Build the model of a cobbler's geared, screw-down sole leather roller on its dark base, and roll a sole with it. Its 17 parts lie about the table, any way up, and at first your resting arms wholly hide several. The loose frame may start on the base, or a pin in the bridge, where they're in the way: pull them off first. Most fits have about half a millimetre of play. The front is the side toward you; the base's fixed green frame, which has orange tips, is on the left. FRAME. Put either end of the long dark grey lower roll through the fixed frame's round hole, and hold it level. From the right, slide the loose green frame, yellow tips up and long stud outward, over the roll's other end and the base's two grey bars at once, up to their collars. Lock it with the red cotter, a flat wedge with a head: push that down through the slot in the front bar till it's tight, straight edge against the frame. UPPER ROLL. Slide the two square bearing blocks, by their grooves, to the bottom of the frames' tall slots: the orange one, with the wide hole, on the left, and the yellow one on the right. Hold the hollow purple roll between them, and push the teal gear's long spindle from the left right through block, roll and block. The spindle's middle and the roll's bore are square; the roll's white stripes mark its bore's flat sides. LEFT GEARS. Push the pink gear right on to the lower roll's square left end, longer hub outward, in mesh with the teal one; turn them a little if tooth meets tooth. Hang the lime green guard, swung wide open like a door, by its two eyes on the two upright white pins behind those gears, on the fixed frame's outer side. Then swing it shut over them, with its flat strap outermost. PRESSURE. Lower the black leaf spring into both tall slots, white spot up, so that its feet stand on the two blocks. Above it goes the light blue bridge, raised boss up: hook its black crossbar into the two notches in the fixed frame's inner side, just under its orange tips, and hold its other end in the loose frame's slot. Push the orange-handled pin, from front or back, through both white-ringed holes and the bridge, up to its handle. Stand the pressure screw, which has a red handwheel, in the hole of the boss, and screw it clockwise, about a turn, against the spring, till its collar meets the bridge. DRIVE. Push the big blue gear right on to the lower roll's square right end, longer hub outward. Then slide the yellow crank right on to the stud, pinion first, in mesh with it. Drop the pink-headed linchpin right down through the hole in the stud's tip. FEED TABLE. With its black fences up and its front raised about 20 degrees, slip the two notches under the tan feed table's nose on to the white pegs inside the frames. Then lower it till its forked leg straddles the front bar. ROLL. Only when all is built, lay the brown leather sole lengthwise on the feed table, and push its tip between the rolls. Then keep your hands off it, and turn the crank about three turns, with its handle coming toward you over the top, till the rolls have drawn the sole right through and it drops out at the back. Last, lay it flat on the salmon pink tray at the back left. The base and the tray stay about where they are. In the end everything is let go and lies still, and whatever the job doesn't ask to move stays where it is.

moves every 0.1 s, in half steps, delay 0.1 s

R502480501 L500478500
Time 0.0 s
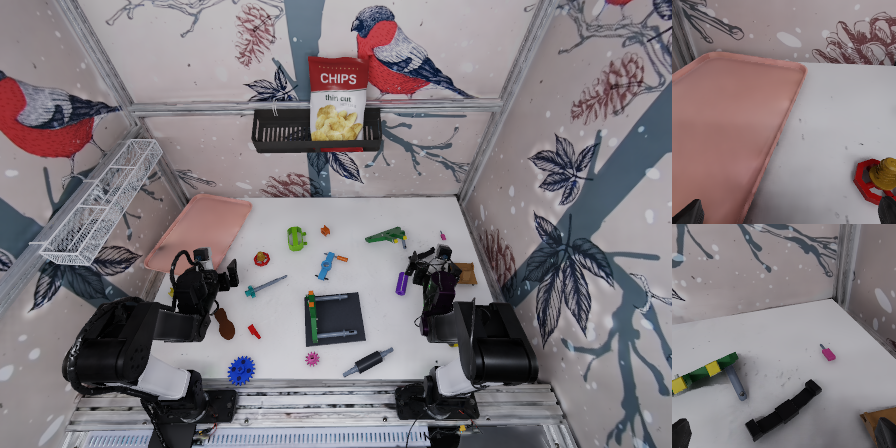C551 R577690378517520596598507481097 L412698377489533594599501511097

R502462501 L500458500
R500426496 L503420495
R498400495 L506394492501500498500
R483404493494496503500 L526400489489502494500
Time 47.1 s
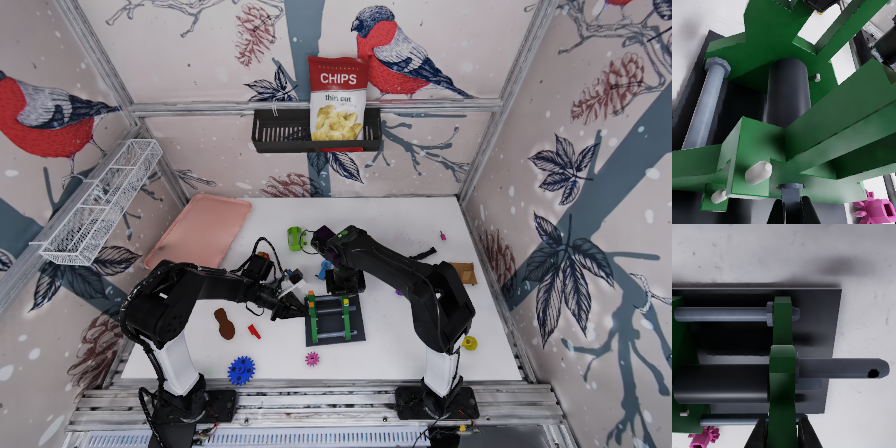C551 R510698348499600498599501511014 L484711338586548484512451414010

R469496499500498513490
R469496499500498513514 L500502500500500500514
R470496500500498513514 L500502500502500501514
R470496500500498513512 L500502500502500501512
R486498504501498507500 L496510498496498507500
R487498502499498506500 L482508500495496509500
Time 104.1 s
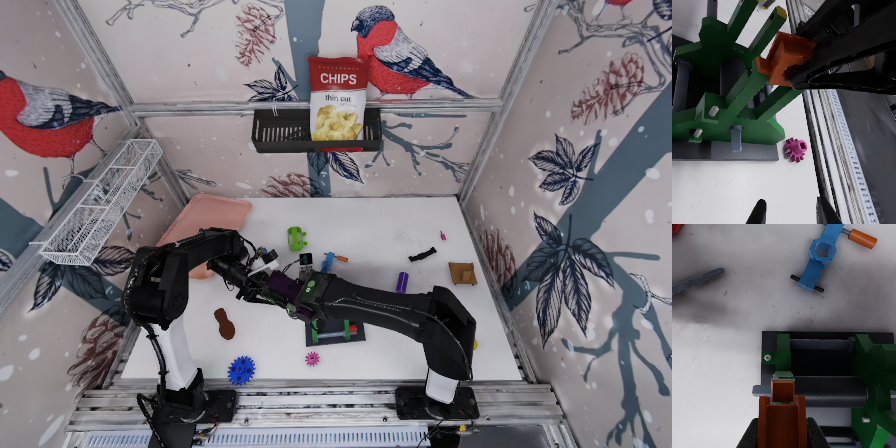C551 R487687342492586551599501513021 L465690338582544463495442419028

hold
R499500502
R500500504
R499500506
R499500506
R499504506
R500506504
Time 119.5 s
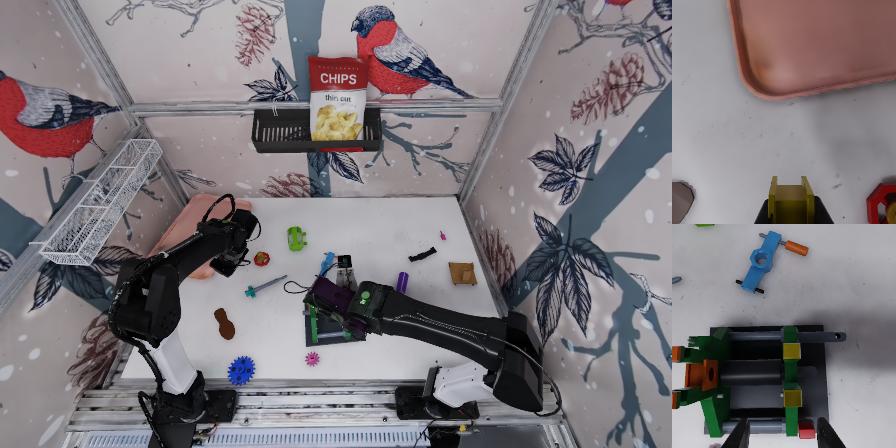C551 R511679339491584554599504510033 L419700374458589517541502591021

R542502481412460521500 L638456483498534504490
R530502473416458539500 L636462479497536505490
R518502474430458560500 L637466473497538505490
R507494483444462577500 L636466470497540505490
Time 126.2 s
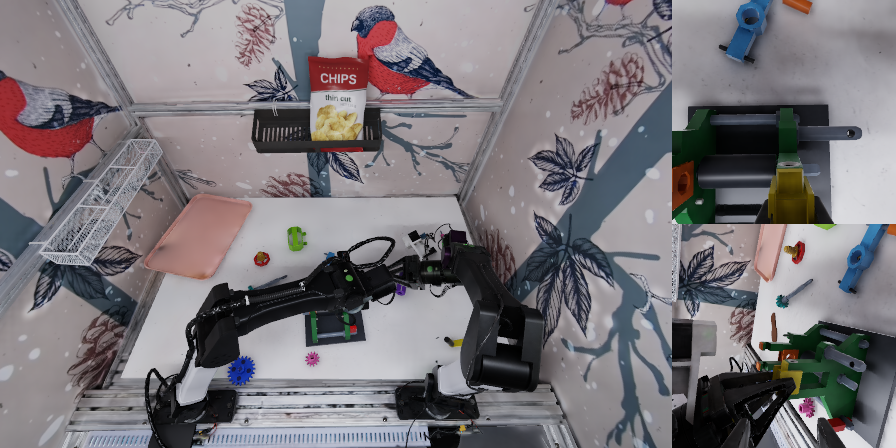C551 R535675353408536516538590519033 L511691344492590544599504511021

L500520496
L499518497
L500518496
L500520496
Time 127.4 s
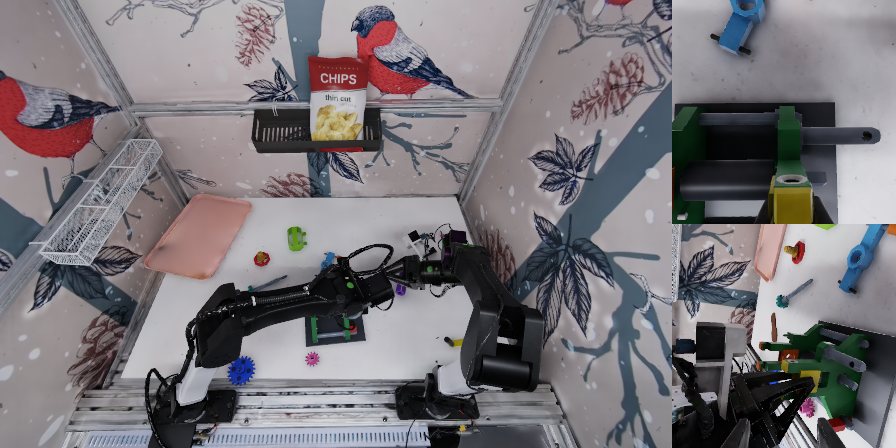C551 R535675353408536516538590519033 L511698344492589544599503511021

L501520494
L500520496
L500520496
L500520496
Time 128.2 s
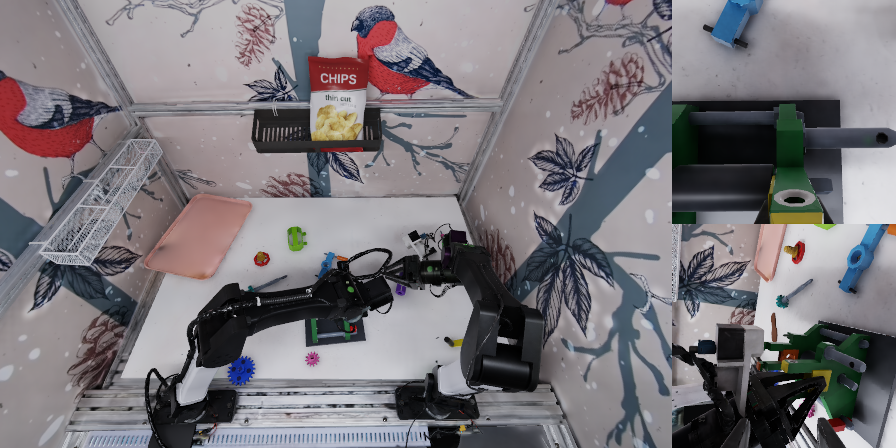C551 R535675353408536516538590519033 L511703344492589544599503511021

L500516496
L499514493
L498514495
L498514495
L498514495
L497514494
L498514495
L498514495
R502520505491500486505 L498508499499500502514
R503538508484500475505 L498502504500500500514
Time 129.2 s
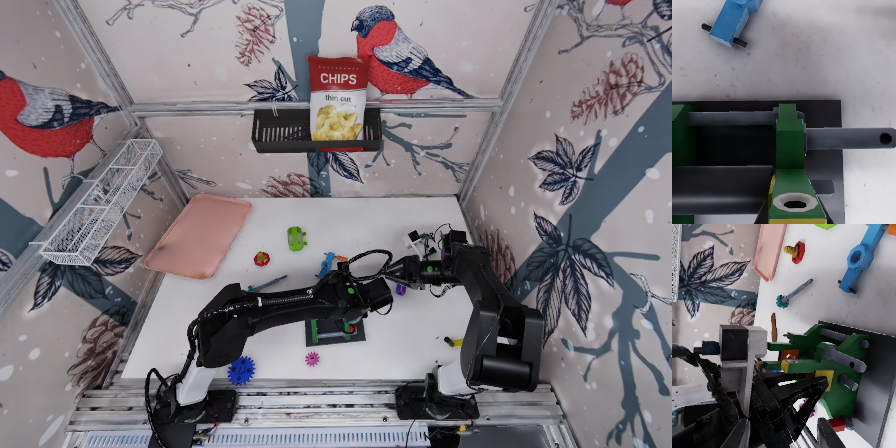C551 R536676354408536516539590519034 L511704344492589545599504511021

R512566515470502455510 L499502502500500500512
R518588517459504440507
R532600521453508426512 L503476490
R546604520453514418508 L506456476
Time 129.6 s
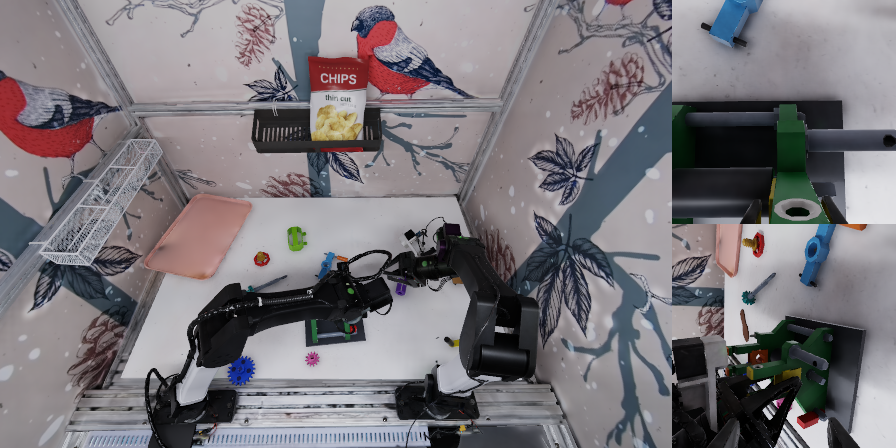C551 R537683357417555512556582509046 L511704344492589545599503511033

R561600521456520411512 L506438458
R570596521459524406508 L507422445498500499500
R579582526467530404505 L502434415496498503500
R585572531474532403500 L488450394494496506500
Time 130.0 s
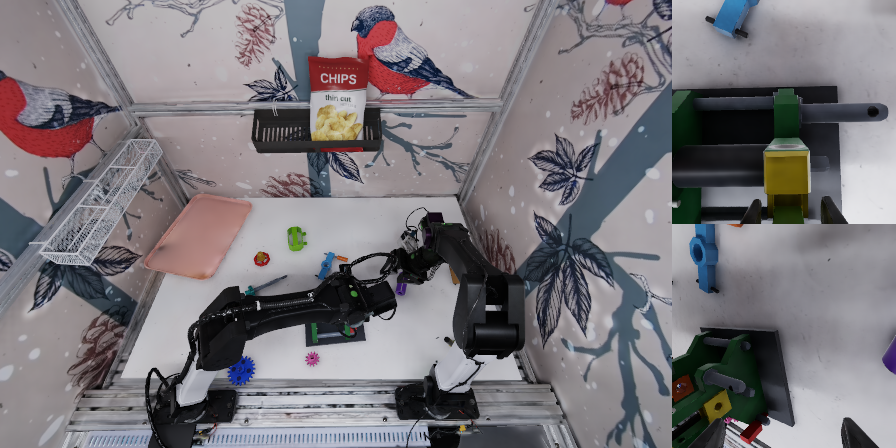C551 R544697363446584504584554491060 L512700339491590544599506510033

R587564532483534407500 L466460398494496511500
R584558533489532413500 L448460414495494513500
R565564518492524437500 L442456469497492510500
R546566511497516458500 L442456515500490504500
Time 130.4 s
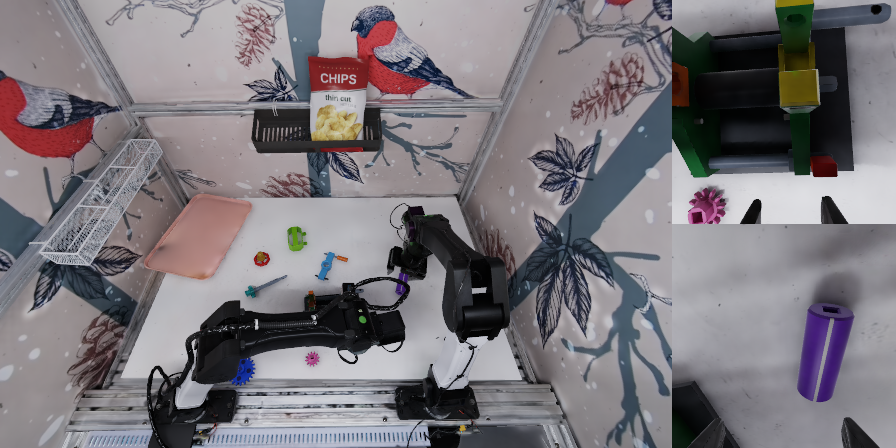C551 R554706368484599501596516476060 L510699324485590541599513507033

R531548505500510475500 L457462525500492500500
R520534497499506484500 L471466516
R512522495498502487500 L486468501
R507520490497502489500 L491470495
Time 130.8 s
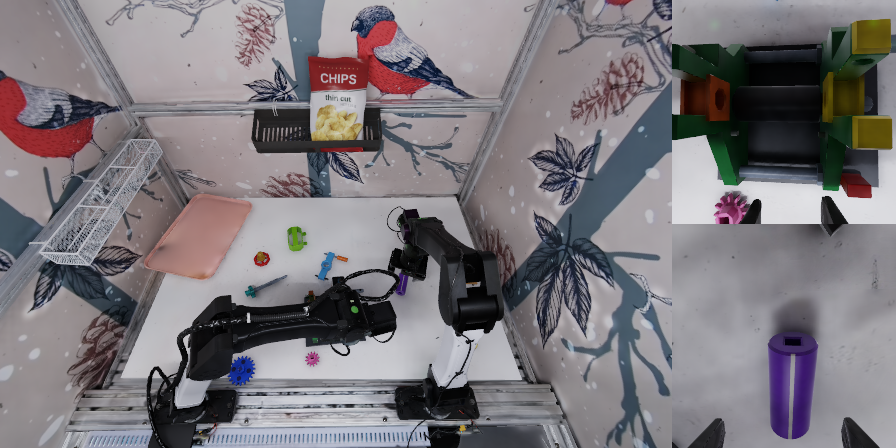C551 R558711371495600502595506471060 L505697328481590540598515513033

R507518488496500491500 L492470494
R506518485495500493500 L492470494
R505516487494500494500 L492472494
R503512490496500495500 L496480495
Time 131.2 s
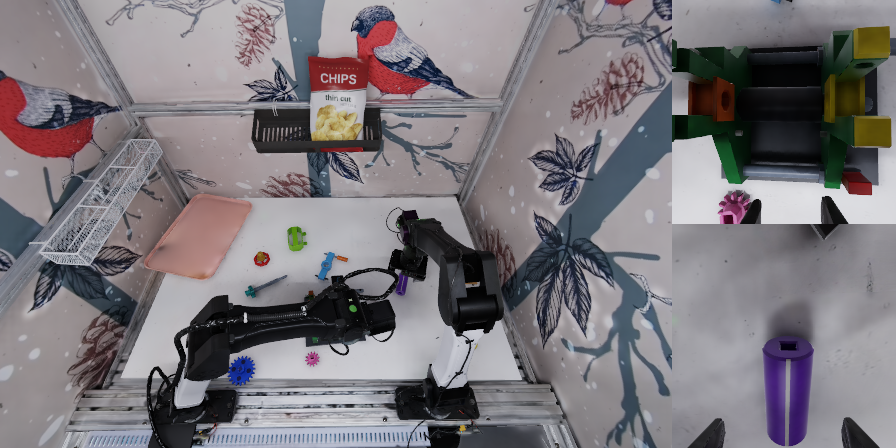C551 R558712370497600502595503470060 L504695328482590540598514512033

R502506496 L499492497
hold
L503502499
L504502500
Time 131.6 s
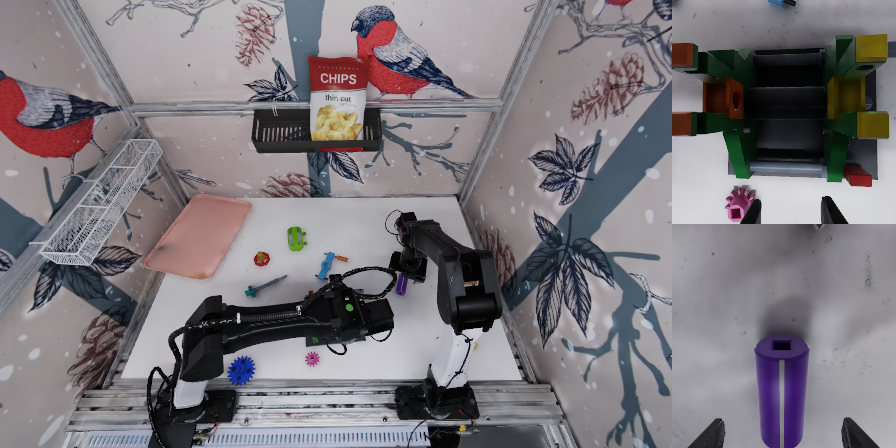C551 R559713369499600500595501470060 L503693327482590540598514512033

L504502500
hold
hold
hold
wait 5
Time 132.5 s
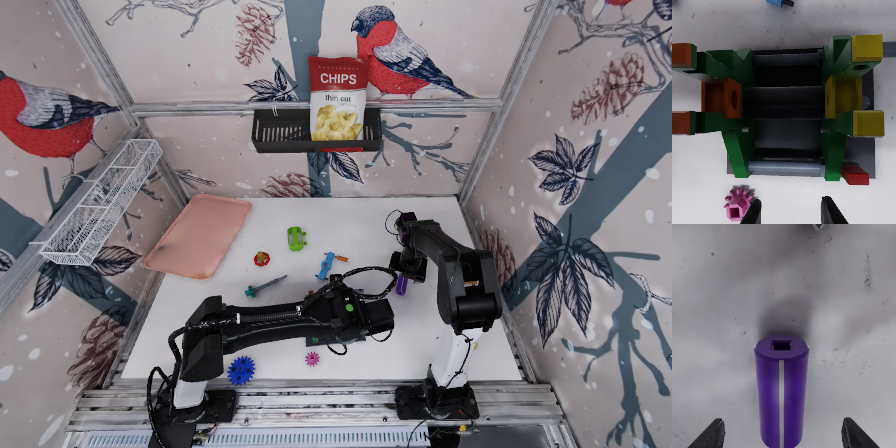C551 R559713369499600500595501470060 L504693327483590540598513512033

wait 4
R499514497
R499528497501500503500
R499534497
R500536500
R497528505
R496524507
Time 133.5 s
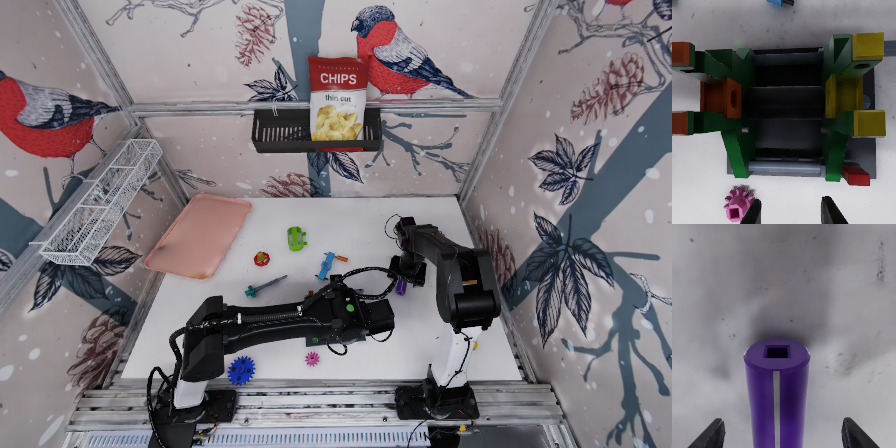C551 R559718368499600499596501470060 L504693327483590540598514512033

R496522507
R497520505
R495522504
R496522503
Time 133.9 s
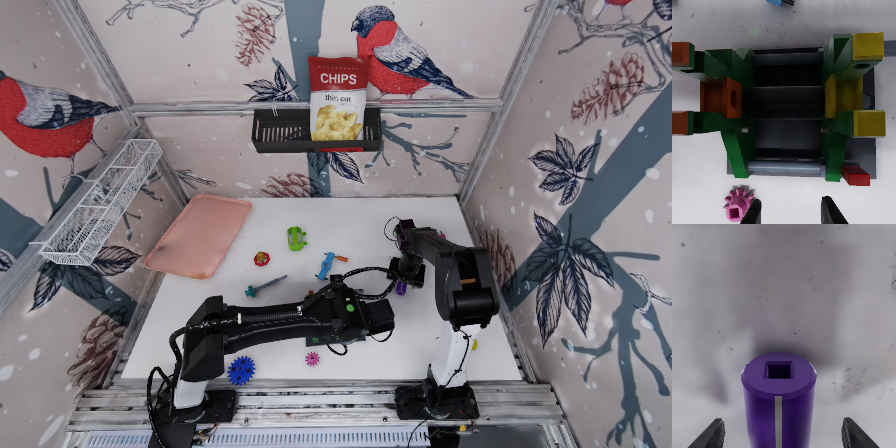C551 R559721369499600500596501470060 L504693327483590540598514512033

R496516503
R496512503
R498506504
R497506501
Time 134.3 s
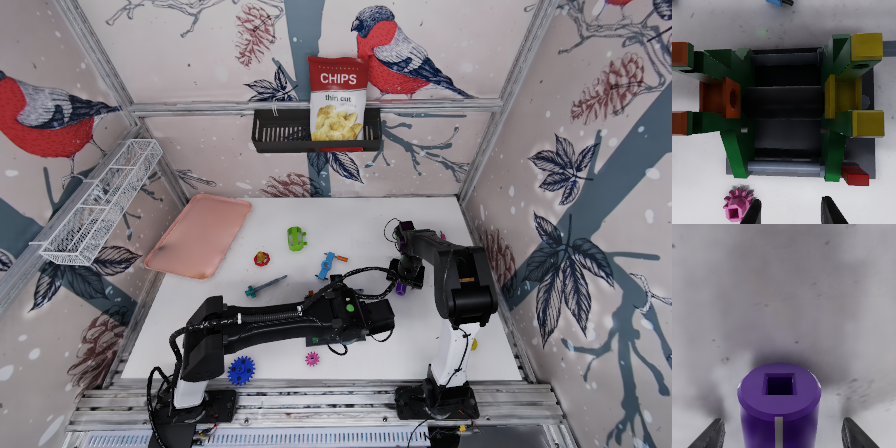C551 R559722369499600500595501470060 L504693327483590540598514512033

R498506499
R498506499
R498504499501500503487
R497502501501500503487
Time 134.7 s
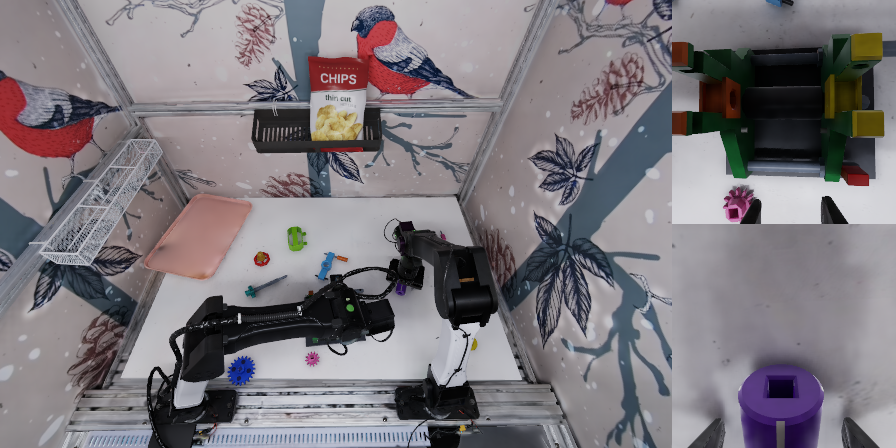C551 R558723369498600501595502470057 L504693327483590540598514512033

R499500502501500503492
hold
hold
hold
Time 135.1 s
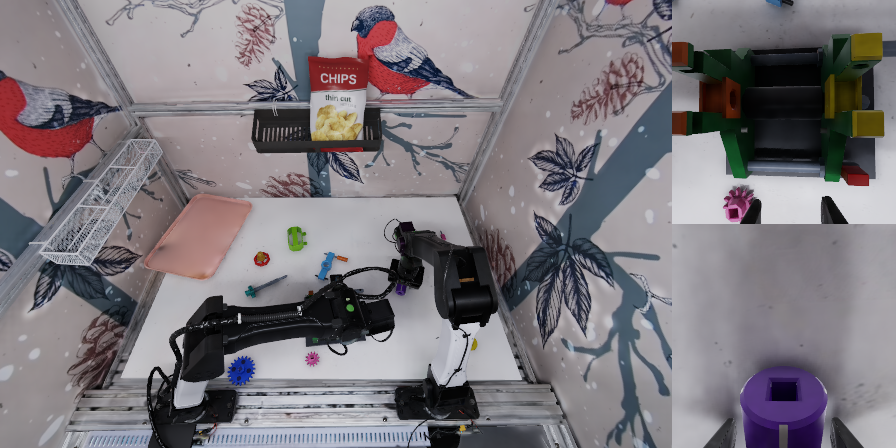C551 R558723369498600501595503470047 L504693327483590540598514512033

R502500501500500500490
R500500500501500498490
R500500500501498498494
hold
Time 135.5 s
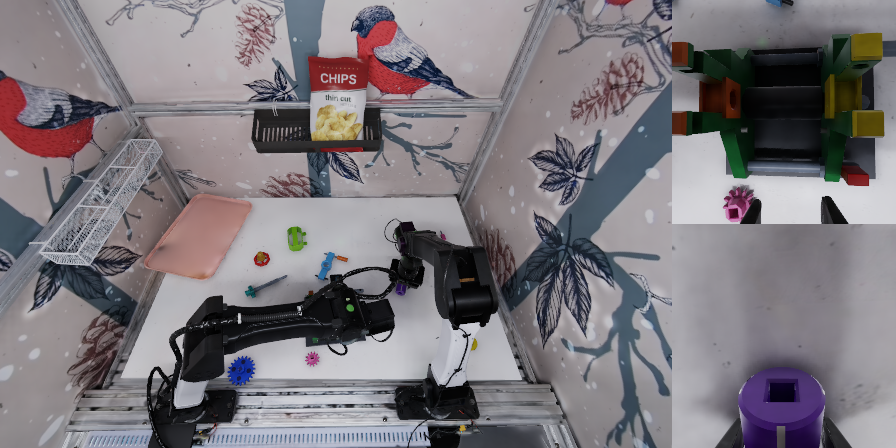C551 R558723369497600501595503470038 L504693327483590540598514512033

hold
hold
R499500497500500500463
R501498498500500500463
R500498500500500500469
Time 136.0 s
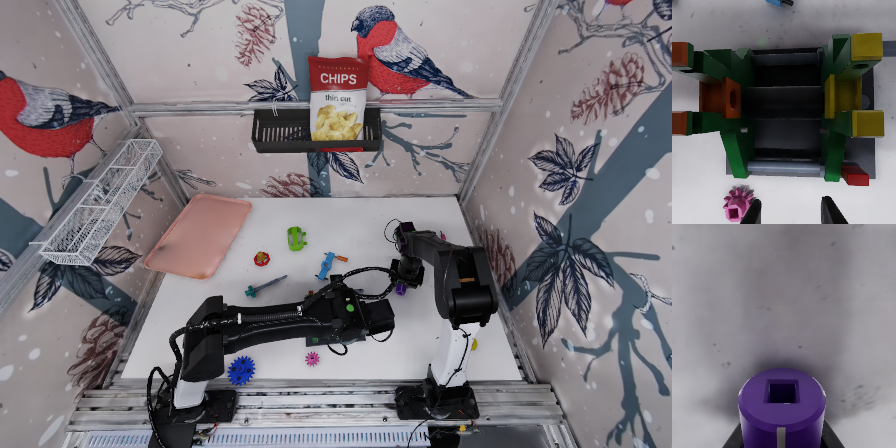C551 R558723369497600501595503470032 L504693327483590540598514512033

R500498500500500500469
R500498500500500500469
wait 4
R498470499 L482492513486496497500
R496442500500498500490 L464482526471494496500
R469416504502474496490 L446470535456492488500
R441394517509450496490 L432452539450490483500
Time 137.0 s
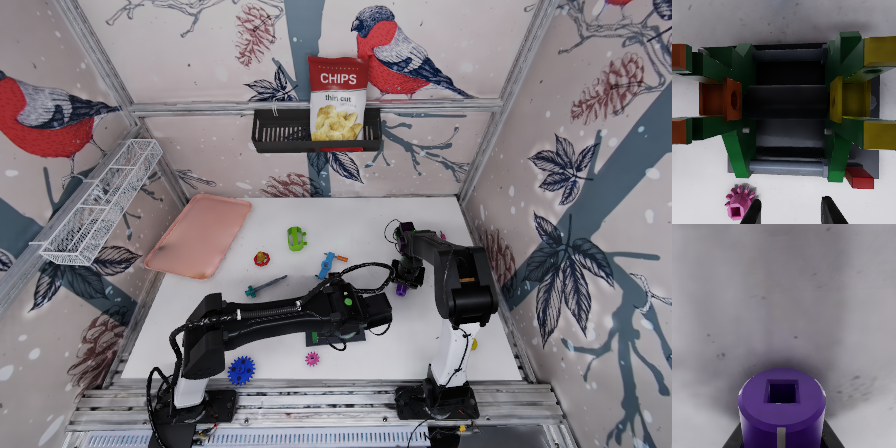C551 R558722368498600498596502471032 L502694329483593533598514513033

R412390521514428494490 L431436524448494475500
R401398511514418491490 L435424511447500467500
R406408498511414488490 L430416504446502453500
R410410491511412488490 L411412501440502446500
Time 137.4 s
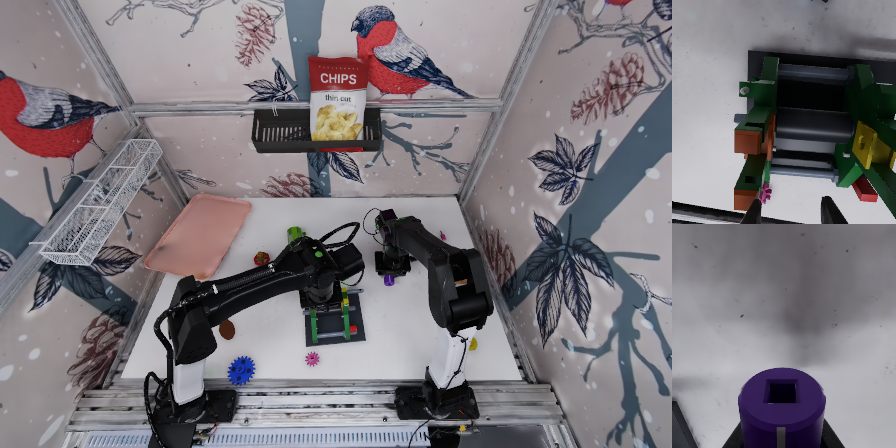C551 R543709371499600503600501505032 L493688338494599509598504519033

R413408486514412487490 L414418500447504429500
R413406481515412488490 L424426494453506418500
R414408475515412488490 L438444490467508408500
R415408469517412489490 L452454493481508399500
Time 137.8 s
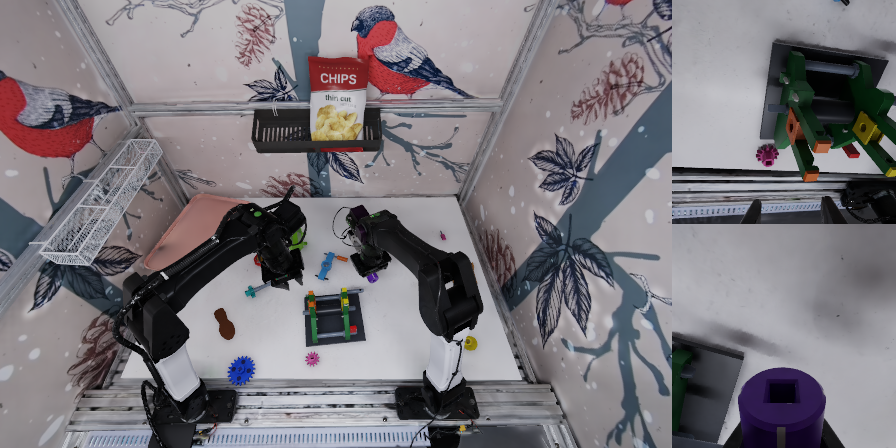C551 R526699367501600506587496549032 L476677344525596486594480528033

R420416462517412489490 L458464498501504396500
R423420457517410489490 L462464507519502392500
R432432457519414490490 L469462508533498400500
R437440460519418490490 L470456509542496407500
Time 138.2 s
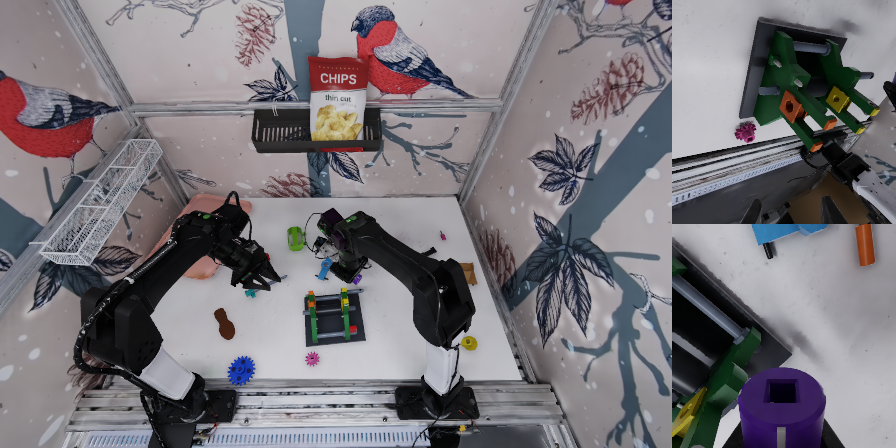C551 R511691360502599512555489583032 L464677345564575482575445538033

R445448458520424492490 L480454508545498424500
R449450455520426492490 L486452506544498437500
R455452449519430494490 L498456504537502456500
R461460441518432496490 L505462498528502469500
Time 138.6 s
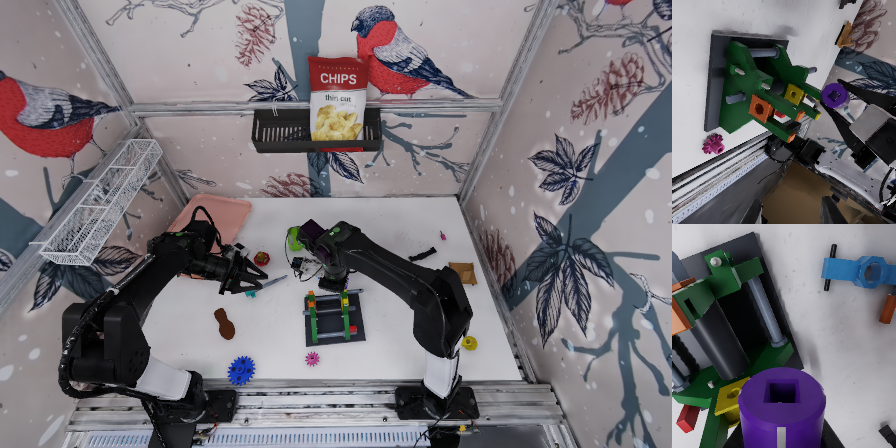C551 R501687351501598518518482597032 L458675346585553495552421532033

R477484454515448497490 L508466497520504479500
R488502471513464498490 L507472495515502485500
R490502497512480502490 L506476494511502488500
R488492510512490504490 L503478495508500489500
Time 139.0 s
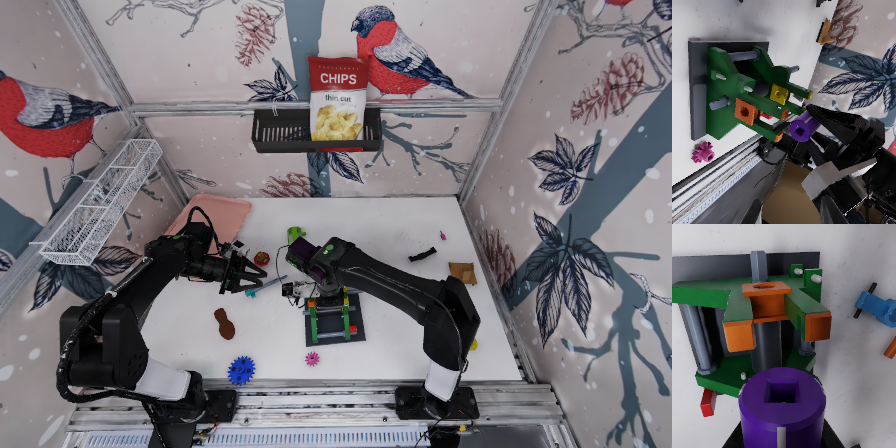C551 R499688341501598519491481598032 L458672346588548498547416526033

R486480513511496508490 L503482495507500490500
R487478511511498508490 L502488496504500493500
R490478511510498507490 L501496498
R492478507510500507490
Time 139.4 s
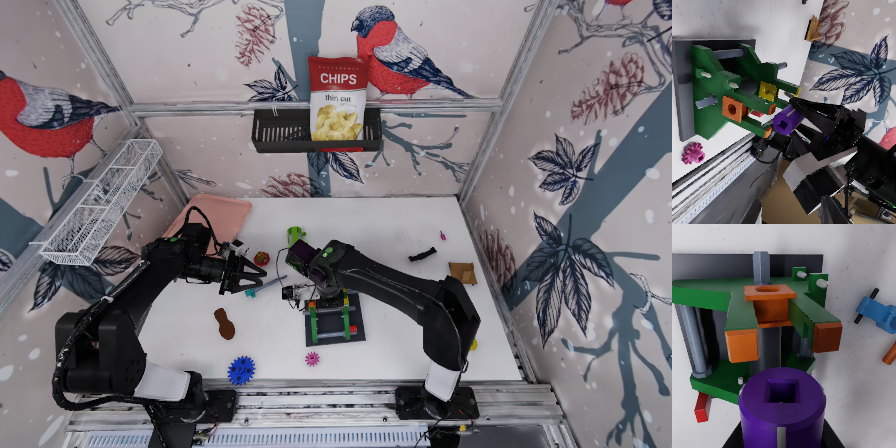C551 R498689342500598521488480597032 L459670345590544499543413523033

R493480505508500506490
R495482504506500506490
R496490503
R498498504
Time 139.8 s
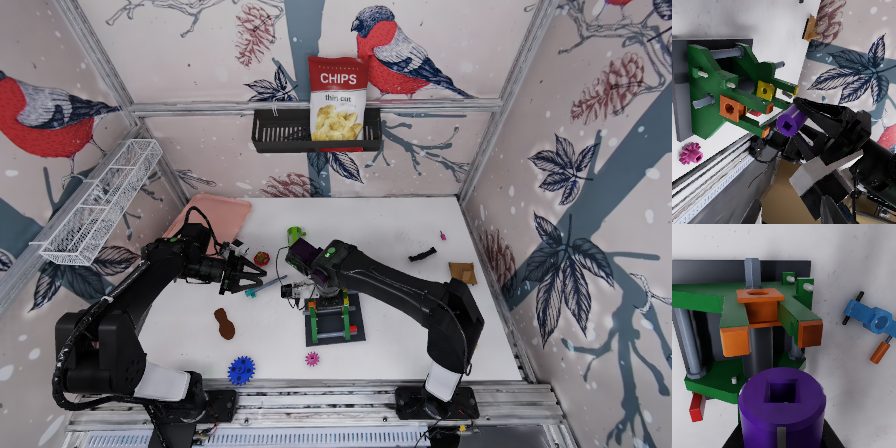C551 R497686342498597524488476596032 L459670345590543499542412523033

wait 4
R500516500499500493490
R502528501500500487490
R502530501500500487490
R502538501499500484490
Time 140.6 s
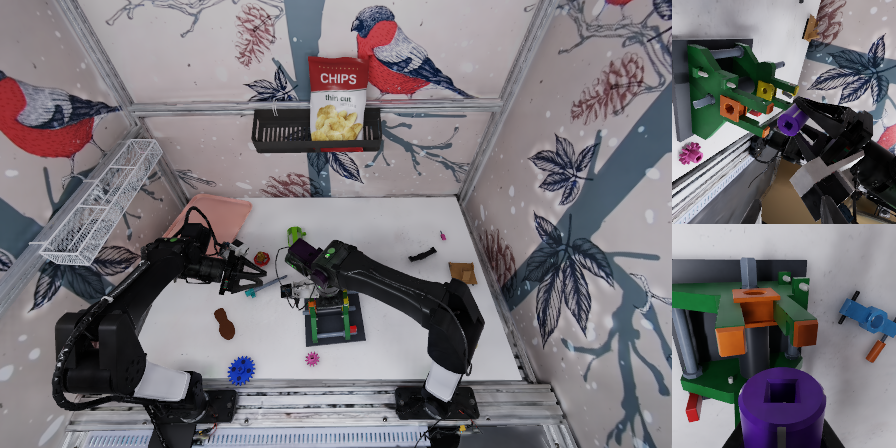C551 R497687343499597526487474596032 L459670345590543499542412523033

R505540503499502481490
R506540501499502481490
R506540501498502483490
R506530501498502487490
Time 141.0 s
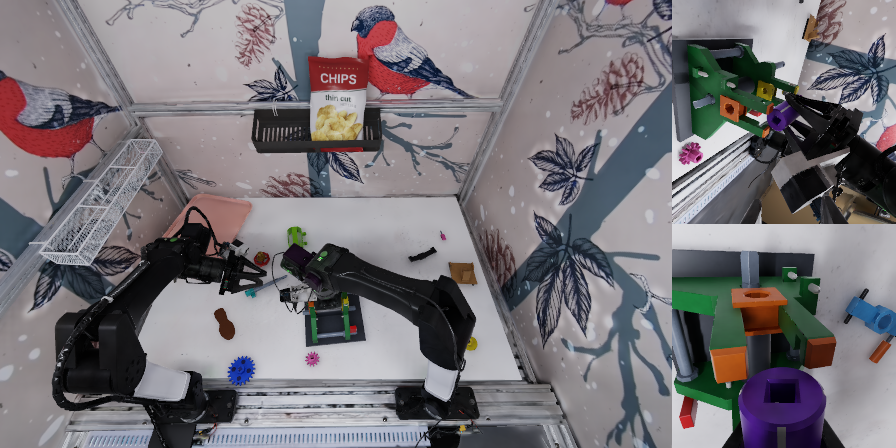C551 R497690343504596526485475596032 L459670345590543499542412523033

R507528499498504490490
R505532498497504492490
R505536498497504492490
R506536497496502491490
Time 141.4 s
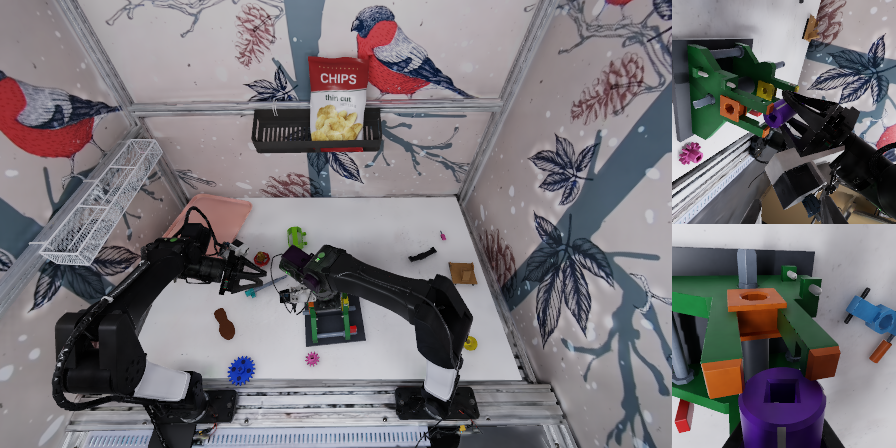C551 R497691344506596527485474595032 L459670345590543499542412523033

R507534495496502491490
R507528495495502493490
R507526495495502493490
R507526495495502493490
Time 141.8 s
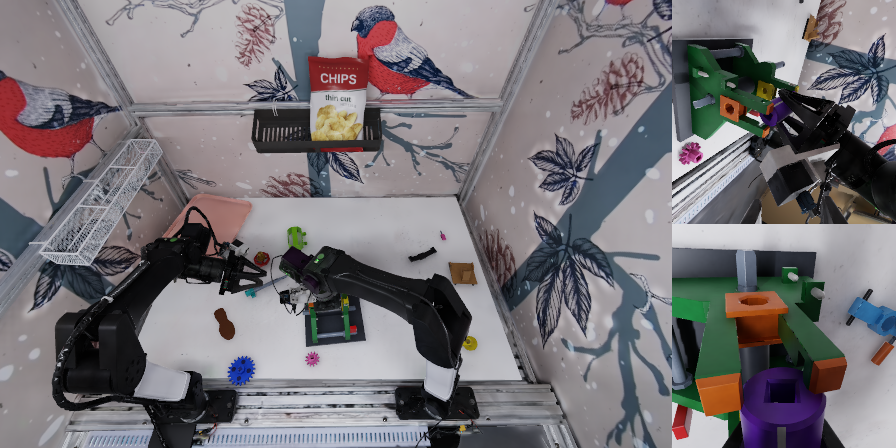C551 R497693344506596527485474595032 L459670345590543499542412523033

R507526495495502493490
R507524495497502494490
R506516497
R504506497
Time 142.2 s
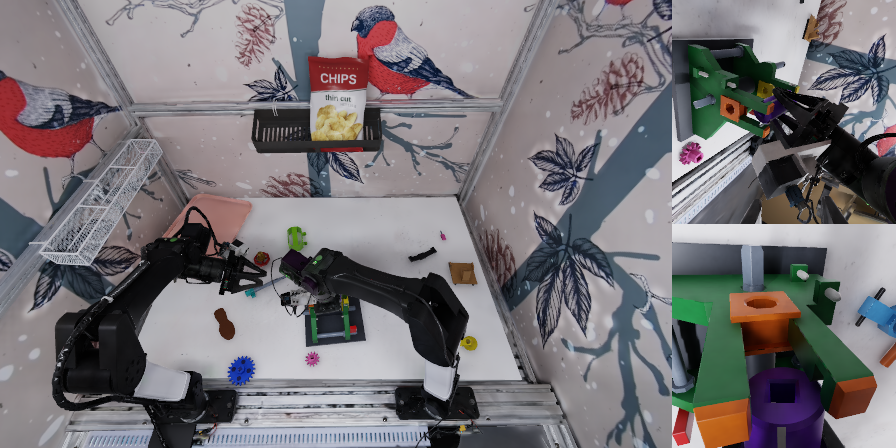C551 R498696343509596525485476596032 L459670345590543499542412523033

hold
hold
hold
R500500500
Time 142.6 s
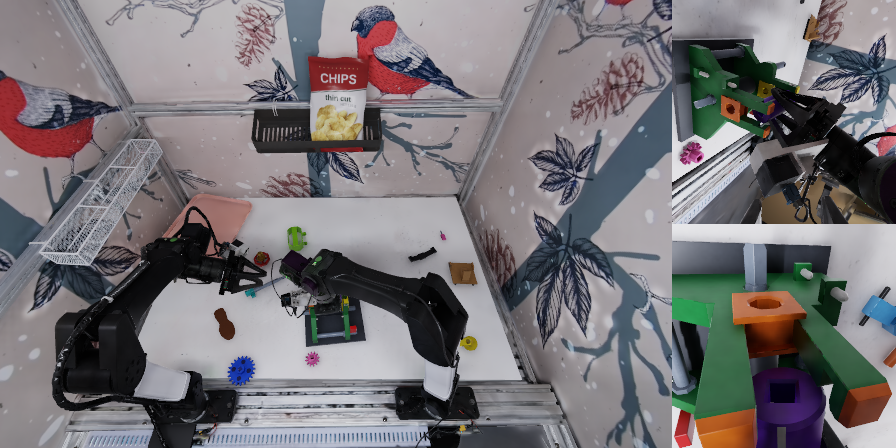C551 R498696343509596525485476596032 L459670345590543499542412523033

R501504498
R501506498
R500508500
R499510502
R499512502
R500512500
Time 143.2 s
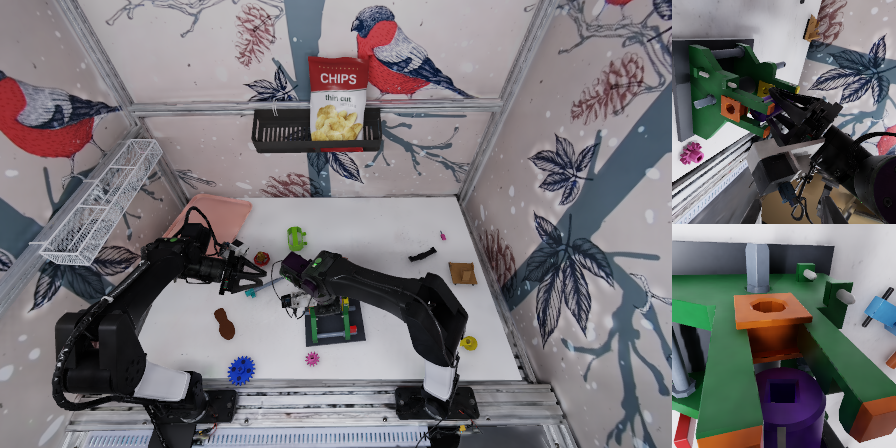C551 R498698343509596525485476596032 L459670345590543499542412523033

R499512502
R499506502
R499504502
hold
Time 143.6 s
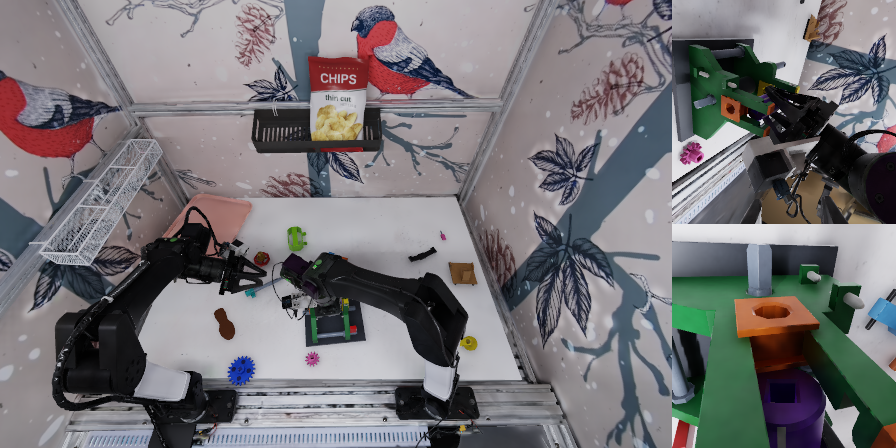C551 R498699343509596526485476596032 L459670345590543499542412523033

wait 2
R497502501
R493502501496500498490
R491502500
R488498501
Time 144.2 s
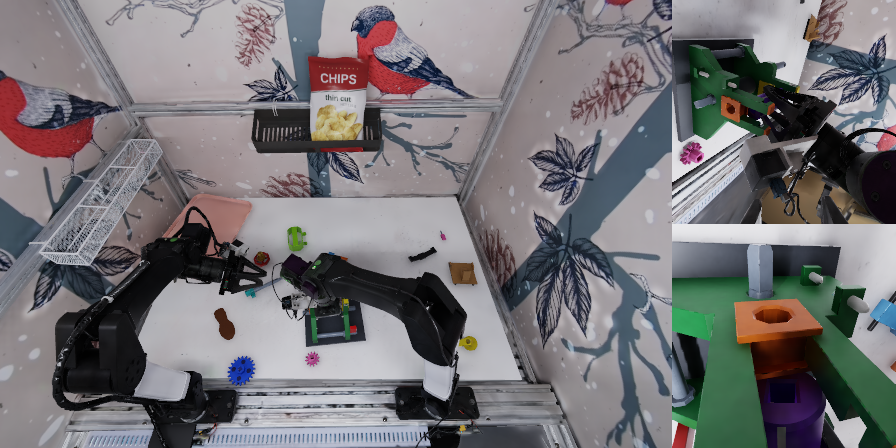C551 R498700343510596525485477596032 L459670345590543499542413523033

R488494501
R486492501
R487496502502500510490
R487498502501500516490
R492502503499500522490
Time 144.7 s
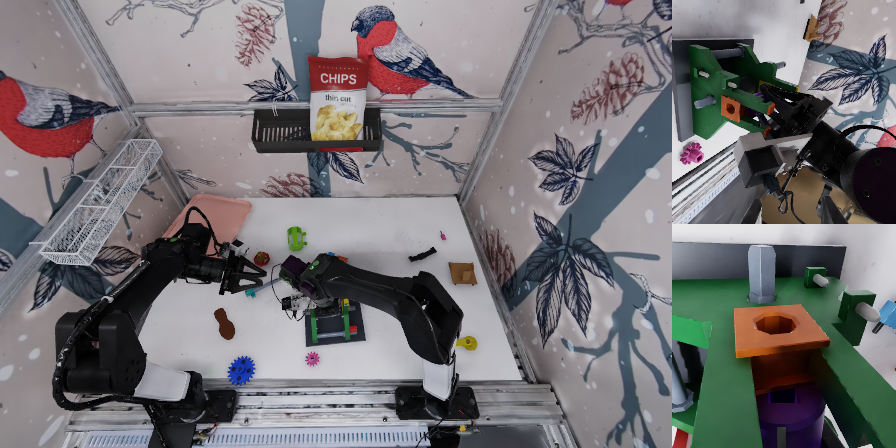C551 R498701343511596525485477596032 L459670345590543499542413523033

R495502502498500530490
R493500501496500525490
R492498503497498519490
R492496503500496513490
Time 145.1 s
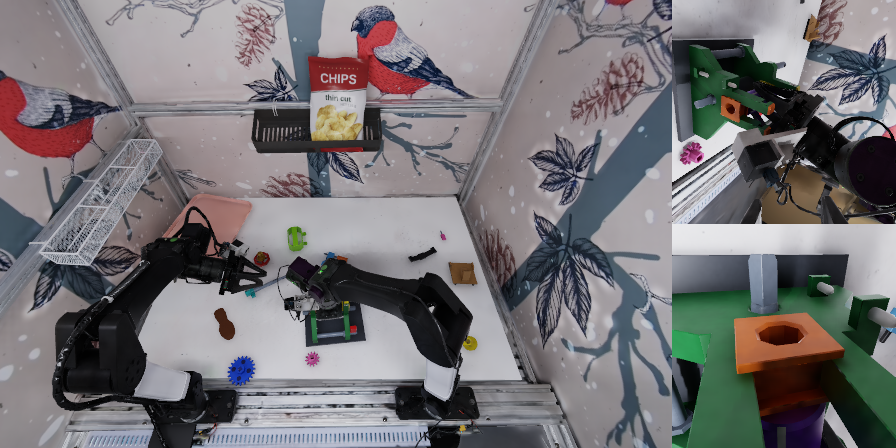C551 R498704343503597524488477597032 L459670345590543499542413523033

R495500502499496511490
R495494502500496509490
R495492504500498509490
R495498504500498509490
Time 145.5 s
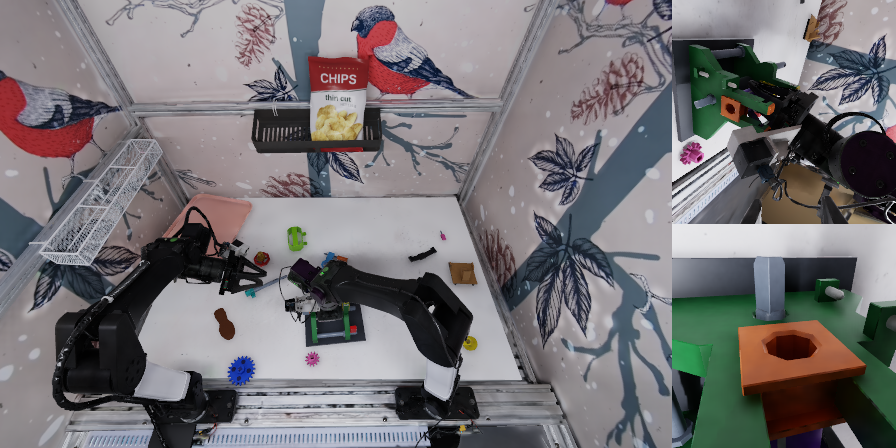C551 R498706342502597523488477597032 L459670345590543499542413523033

R494498503500498509490
R494498503501498507490
R496498503499498506490
R496498503499496506490
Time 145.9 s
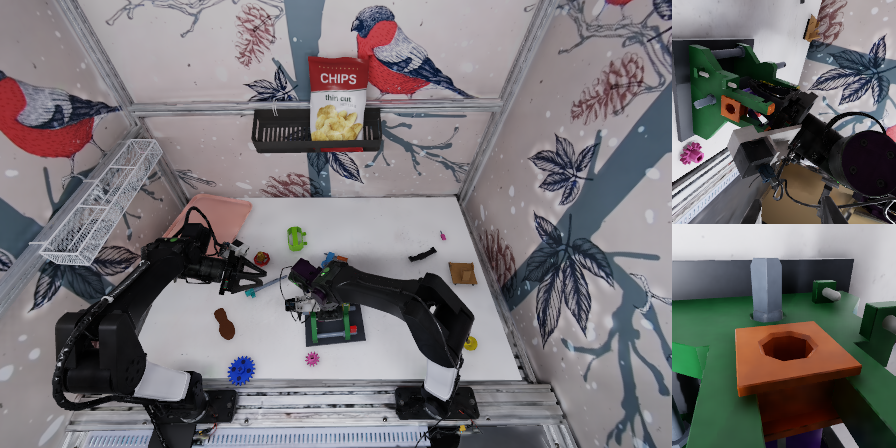C551 R498707343501597524489476597032 L459670345590543499542413523033

R497498501499496506490
R497496501499496506490
R497496501
R497496501
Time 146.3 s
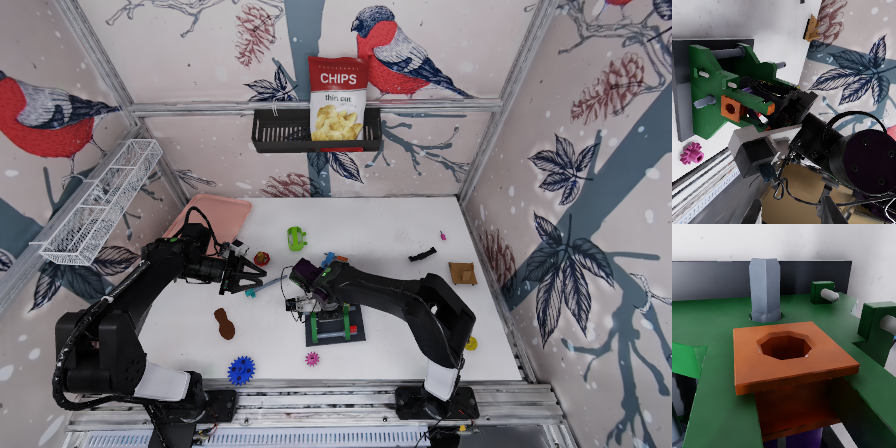C551 R497707343499597524488476596032 L459670345590543499542413523033

R498496499
R498496499
R498496499
R498496499
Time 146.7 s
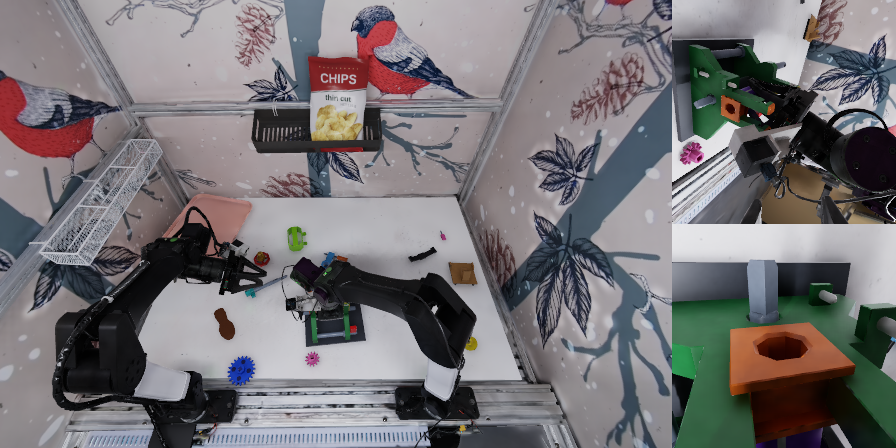C551 R497707343498597524488476596032 L459670345590543499542413523033

R498496499
R498496499
R498496499
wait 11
R499496502 L496506500515502501500
R499494502 L492510503530504502500
R499494502 L486518501555508507500
R499496502 L482516504577510509500
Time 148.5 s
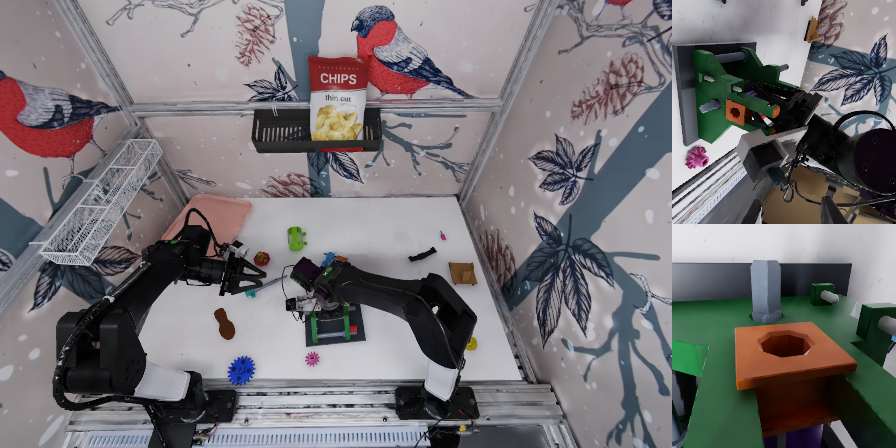C551 R497706343498597524488476596032 L458672345590544501543412519033

R499496502 L477518508593512513500
R499496502 L473522517603514516500
R498496504 L464532529606516522506
R498496504 L456540536609516526506
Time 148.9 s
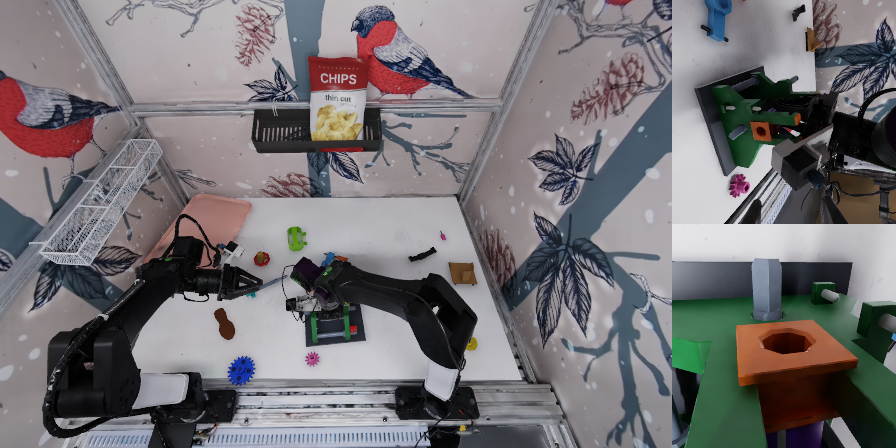C551 R498706343498597523488477596032 L454677345588545513547413485034

L446548542610516531507
L440552541611518534500
L431558541611518538506
L426568538609520542500
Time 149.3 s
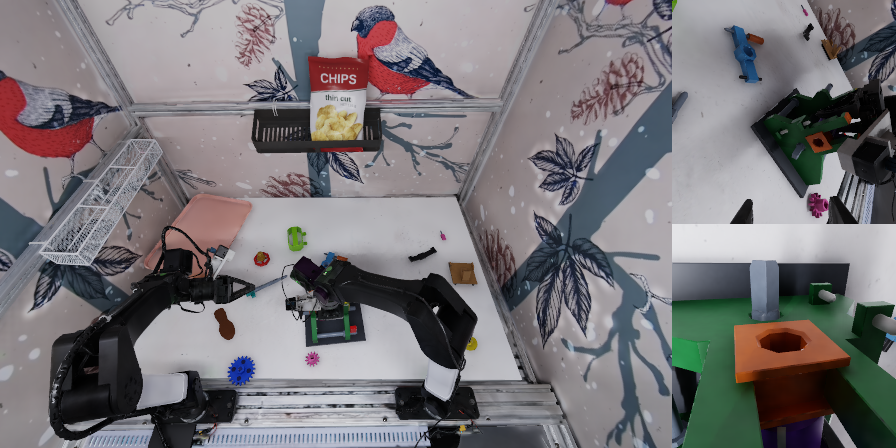C551 R497706343498597524488476596032 L446687348584546530555435448042

L424574528606520547500
L426572520604520551500
L433570512604522555500
L435570508602522559500
